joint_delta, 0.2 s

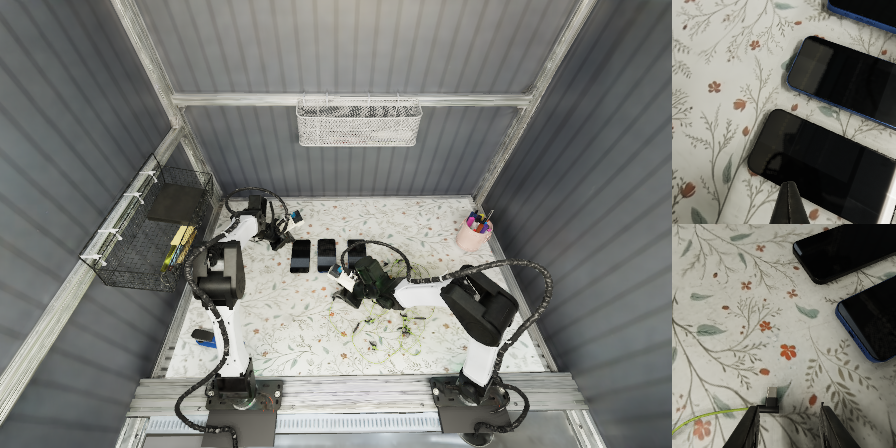R joints 44 107 50 14 -15 -15, 293 43 44, 32 68 -66, 91 -42 1, 40. L joints 0 122 92 -39 33 60, 479 214 77, 29 -54 -79, -91 -42 -4, 0. Camera -117 54 894, 63 0 -77, -1 -100 -1

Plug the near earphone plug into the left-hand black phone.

R503504483526463476501 L509571608361555639500
